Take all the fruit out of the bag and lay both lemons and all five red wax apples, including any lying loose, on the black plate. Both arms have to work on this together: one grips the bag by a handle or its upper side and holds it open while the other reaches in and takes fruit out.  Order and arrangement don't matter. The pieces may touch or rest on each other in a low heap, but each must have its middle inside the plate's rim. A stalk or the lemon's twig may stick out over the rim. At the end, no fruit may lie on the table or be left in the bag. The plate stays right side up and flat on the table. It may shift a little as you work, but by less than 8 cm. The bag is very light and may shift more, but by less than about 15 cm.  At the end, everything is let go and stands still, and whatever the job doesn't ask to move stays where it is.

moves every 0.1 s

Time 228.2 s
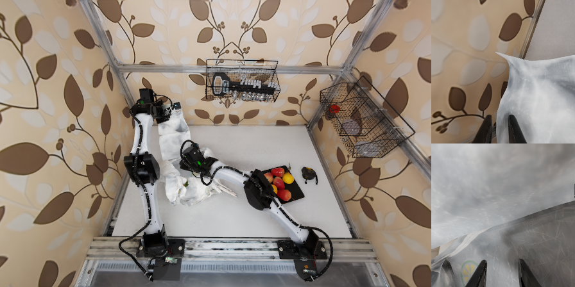C550 R458708386441564549578561514031 L441660437527565571530564429015

R528502509521487473500 L514498501502506500490
R523497505520488474500 L515497502503507499490
R519493502519488475500 L516496502503507499490
R516490499518488477500 L517493502504508498490
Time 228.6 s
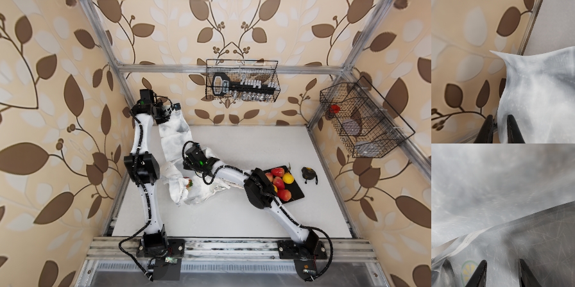C550 R461711389444565551581555519031 L440662437525567570530563429013

R514488498517489479500 L518491502505508498490
R513487497516489480500 L519491503505509498490
R511485496515489481500 L520488503505509498490
R510483496514489482500 L521485503506509498490
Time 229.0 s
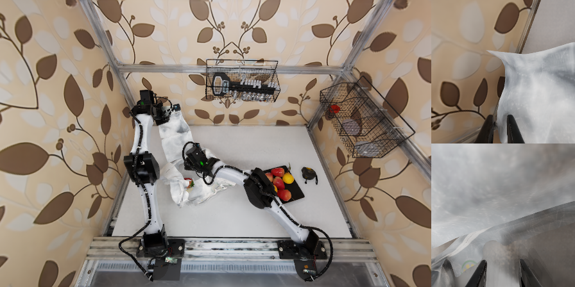C550 R462713389446566552583552521031 L439663437524568569530562428013

R509483496514489483500 L521485503506509498490
R509483496514489483500 L521485503506509498490
R509483496514489482500 L521485503506509497490
R509483496514489483500 L521485503506509497490
R509483496514489483500 L521484503507509498490
R509483496514489483500 L521485503507509498490
R509483496514489483500 L521485503506509497490
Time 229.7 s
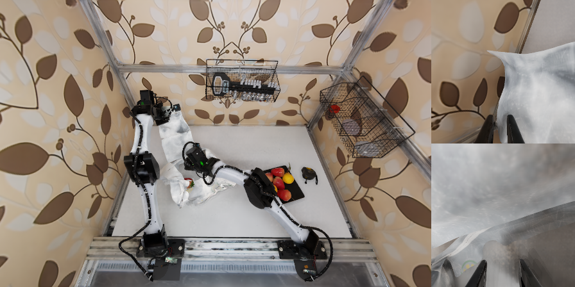C550 R462713389446566552583552521031 L439664437524568569530562428013

R509484496514489483500 L521484503506510497490
R500500500500500500500 L500500500500500500490
hold
hold
